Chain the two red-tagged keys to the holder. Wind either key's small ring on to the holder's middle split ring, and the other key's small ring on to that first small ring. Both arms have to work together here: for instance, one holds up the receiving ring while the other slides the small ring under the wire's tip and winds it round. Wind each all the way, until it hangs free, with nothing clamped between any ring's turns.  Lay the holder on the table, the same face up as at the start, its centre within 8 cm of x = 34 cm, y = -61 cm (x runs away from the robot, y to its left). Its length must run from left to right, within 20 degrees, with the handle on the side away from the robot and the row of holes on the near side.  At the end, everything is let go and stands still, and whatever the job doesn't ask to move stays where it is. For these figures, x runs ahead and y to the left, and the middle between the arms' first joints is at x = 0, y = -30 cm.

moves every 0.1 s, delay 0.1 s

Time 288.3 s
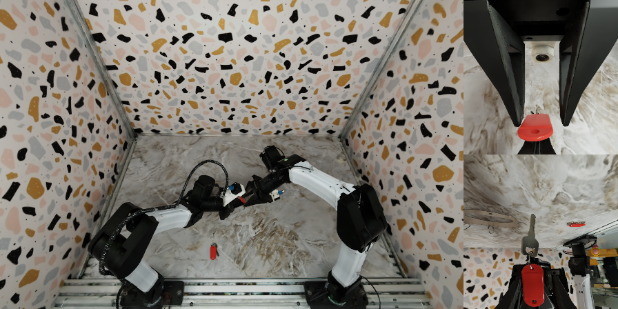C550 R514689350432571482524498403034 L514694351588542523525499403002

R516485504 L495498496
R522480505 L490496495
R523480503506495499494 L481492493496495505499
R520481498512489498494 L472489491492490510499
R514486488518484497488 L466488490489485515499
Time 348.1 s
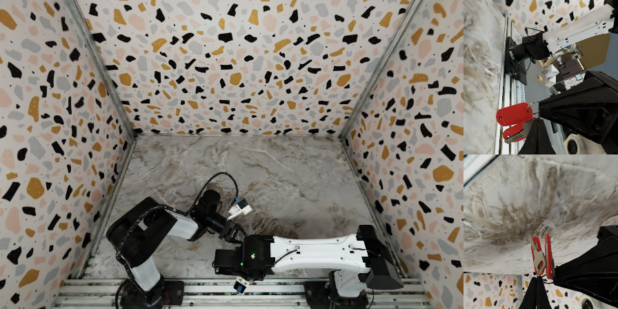C550 R522687308513585551413485548002 L519687311586506449483410460002

R498501500 L500504495
R498501500 L500504495
L500504496
L500503496
L500503497
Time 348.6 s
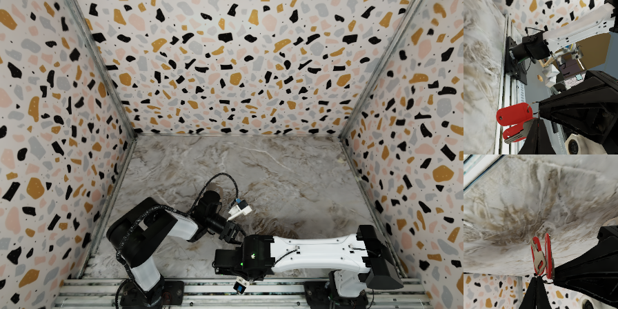C550 R522687308513586550413486548002 L519688310586506449483410460002

R499499502 L500502498
R499499502 L500502498
R499499502 L500502498
R499499502 L500502498
R499499502
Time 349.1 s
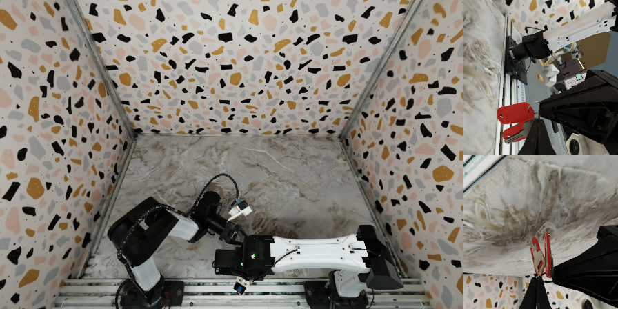C550 R522687308514586550413486548002 L519688310586506449482410460002

R499499502
hold
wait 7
L499499500
L499499499
L499499498
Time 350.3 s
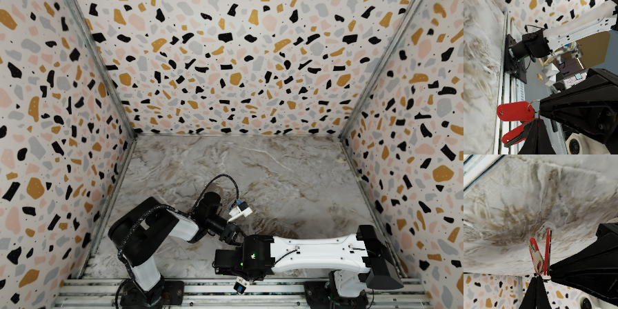C550 R523687308514585551413485548002 L519689309585506448483410461002

L499499498
L499499498
R499501498 L500498500
R502502496497500499500 L501497503502498499499
R505502495496500498500 L501497504503498499499
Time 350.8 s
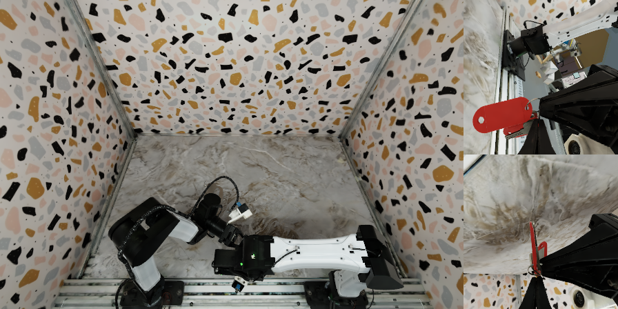C550 R521686310511584553414482547002 L518689307584506447483409463001

R505502495496500498500 L501497504503498499499
R504502495496500498500 L501497504503498499499
R504502495497500498500 L501496504503498499499
R504501496497500499500 L501496504503498499499
R504501496 L501496504502498499499
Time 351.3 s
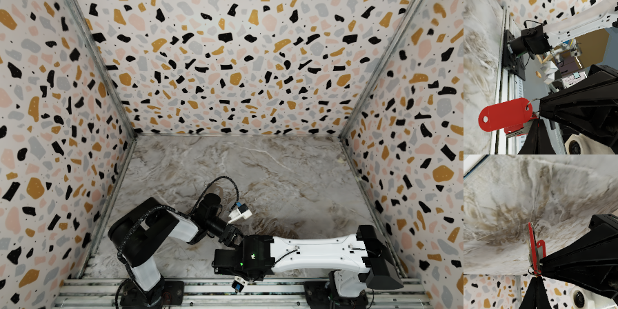C550 R521687309511584553414482547002 L518689307584506447483409463001

R503501497 L502497504502498499499
R503501497 L502498503
R503501498 L501497503
R502501498 L501497503
R502501498 L501498503
